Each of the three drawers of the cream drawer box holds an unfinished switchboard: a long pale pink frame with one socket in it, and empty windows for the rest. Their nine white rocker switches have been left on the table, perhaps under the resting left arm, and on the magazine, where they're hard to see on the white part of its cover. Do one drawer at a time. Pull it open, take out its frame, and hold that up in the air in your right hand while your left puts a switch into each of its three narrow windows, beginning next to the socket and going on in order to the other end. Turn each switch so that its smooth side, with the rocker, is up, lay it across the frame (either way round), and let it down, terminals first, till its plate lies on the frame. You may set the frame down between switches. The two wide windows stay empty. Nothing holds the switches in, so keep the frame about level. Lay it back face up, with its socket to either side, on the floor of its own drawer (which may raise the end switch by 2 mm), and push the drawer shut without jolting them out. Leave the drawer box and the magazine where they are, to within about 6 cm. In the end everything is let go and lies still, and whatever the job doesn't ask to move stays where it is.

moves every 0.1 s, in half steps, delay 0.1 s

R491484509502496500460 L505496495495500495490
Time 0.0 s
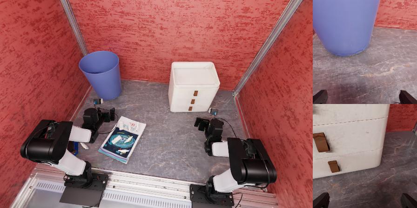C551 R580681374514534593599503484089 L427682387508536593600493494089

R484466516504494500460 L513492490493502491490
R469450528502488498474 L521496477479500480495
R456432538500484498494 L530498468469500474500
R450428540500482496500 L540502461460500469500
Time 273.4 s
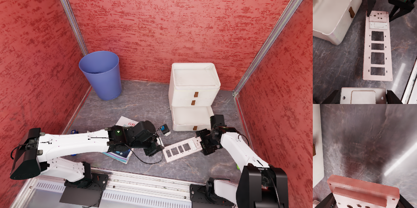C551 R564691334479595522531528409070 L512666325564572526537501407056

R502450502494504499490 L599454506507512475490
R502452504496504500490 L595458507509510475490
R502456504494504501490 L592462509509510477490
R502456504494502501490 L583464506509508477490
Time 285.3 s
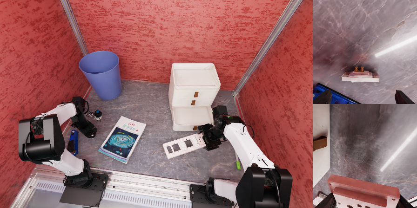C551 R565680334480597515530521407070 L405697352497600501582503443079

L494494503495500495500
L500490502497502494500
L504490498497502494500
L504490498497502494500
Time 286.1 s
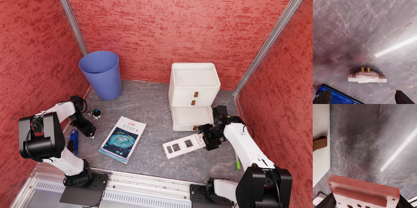C551 R565680334480597515530521407070 L403696353499600501582502443079

L505498489496500497500
L503500492
L502500496
hold
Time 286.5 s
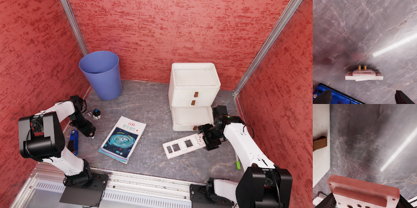C551 R565680334480597515530521407070 L404696352500600499582499443079

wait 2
L500512500
L498524500
L498532500
L500538498
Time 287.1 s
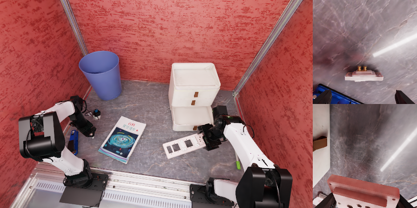C551 R565680334480597515530521407070 L404698352500600499582499443079

L498534500
L498528502
L498524504
L498524502
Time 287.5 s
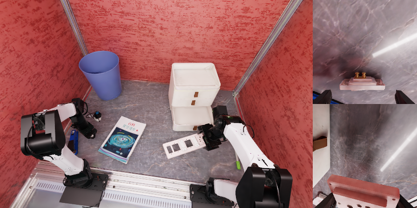C551 R565680334480597515530521407070 L404701352500600499582499443079

L498524500
L500524500
L500524500
L500524500
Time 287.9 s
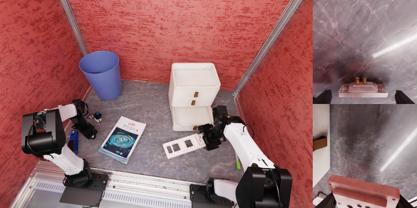C551 R565680334480597515530521407070 L404703352500600499582499443079

L500518498
L500514498
L500510500
L500510498
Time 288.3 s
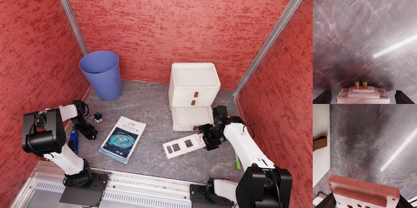C551 R565680334480597515530521407070 L404705352500600499582499443079

L500510496
L500510496
L500508496
L500504498
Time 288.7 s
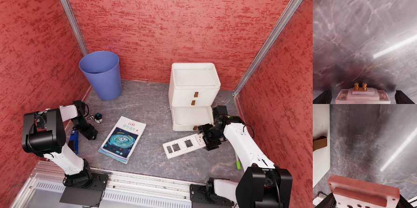C551 R565680334480597515530521407070 L404706352500600499582499443079

L500502500
hold
hold
L500500500498502500460
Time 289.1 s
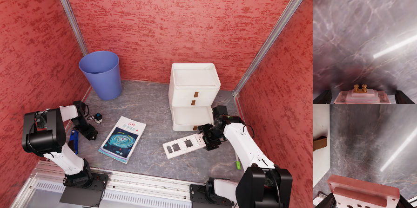C551 R565680334480597515530521407070 L404706352500600499582499443079

L500500500498502500460
L500500500500502500460
L500500500500500500460
L500500500500500500460
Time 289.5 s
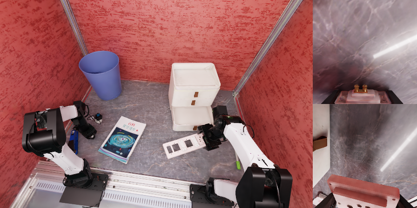C551 R565680334480597515530521407070 L404706352500600499582499442057

L500500500500500500460
L498488504
L497474508502500502490
L497466506
L497458506
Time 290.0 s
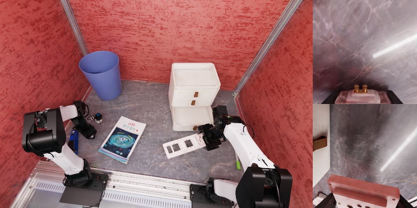C551 R565680334480597515530521407070 L404705352500600499582499442057

L498456504
L498452502
L498450502502500502490
L500450500
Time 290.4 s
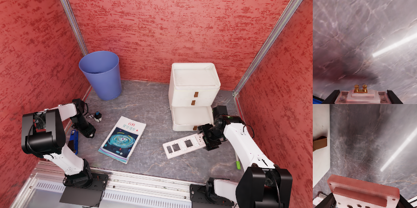C551 R565680334480597515530521407070 L404701352501600498582498442057

L500458500502478502490
L500468500502456502490
L498476500502414502490
L498478504504380503490
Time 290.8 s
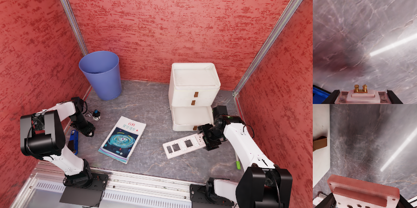C551 R565680334480597515530521407070 L404698351501600496589497455057

L497480506504358503490
L497480508504344503490
L497480508505338505490
L497480508507336505490
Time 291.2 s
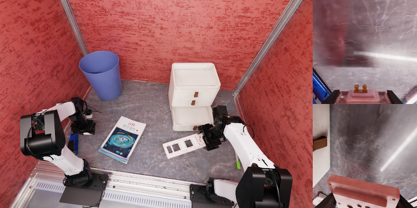C551 R565680334480597515530521407070 L404698351501600495598500521057

L497480510507334505490
L497480510507334505490
L497480510507334505490
L497480510505334505490
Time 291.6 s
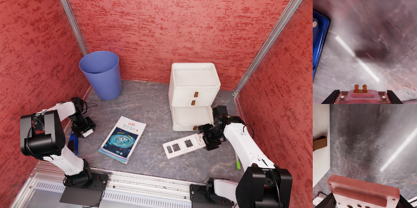C551 R565680334480597515530521407070 L404698351502600495555503584057

L497480510505334505490
L497480510505332505490
L512480517505384505490
L527480523507436505490
